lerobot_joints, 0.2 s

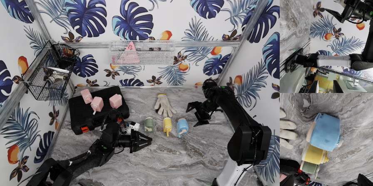R joints 0 105 96 -77 -23 72, 355 -243 161, 5 38 -92, -94 -28 -17, 88. L joints -33 77 29 37 56 -93, 209 7 199, 2 -99 -12, 23 -12 97, 21. Camera -96 56 872, 67 -1 -74, -2 -100 0
{"right_j1.pos": 0.0, "right_j2.pos": 104.9, "right_j3.pos": 95.7, "right_j4.pos": -77.0, "right_j5.pos": -22.6, "right_j6.pos": 71.7, "right_grip.pos": 95, "left_j1.pos": -33.4, "left_j2.pos": 77.1, "left_j3.pos": 28.9, "left_j4.pos": 36.5, "left_j5.pos": 55.8, "left_j6.pos": -93.3, "left_grip.pos": 22}

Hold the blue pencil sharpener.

{"right_j1.pos": 3.7, "right_j2.pos": 99.4, "right_j3.pos": 88.1, "right_j4.pos": -67.8, "right_j5.pos": -13.8, "right_j6.pos": 66.1, "right_grip.pos": 94, "left_j1.pos": -33.4, "left_j2.pos": 77.1, "left_j3.pos": 28.9, "left_j4.pos": 36.5, "left_j5.pos": 55.8, "left_j6.pos": -93.3, "left_grip.pos": 21}
